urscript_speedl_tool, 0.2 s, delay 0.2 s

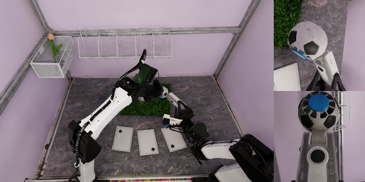R 216 678 466, -23 -13 96, 8 -99 -12, 46. L 111 593 483, 59 69 42, 72 -68 11, 6. Camera 878, -1 77 64, 100 1 0

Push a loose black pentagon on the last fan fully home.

speedl(in_tool([0.016, -0.042, -0.011, 0.15, -0.03, 0.64]), a=5) # right
rq_move(251) # right
speedl(in_tool([-0.016, -0.005, -0.003, 0.08, 0.08, 0.00]), a=5) # left
rq_move(240) # left
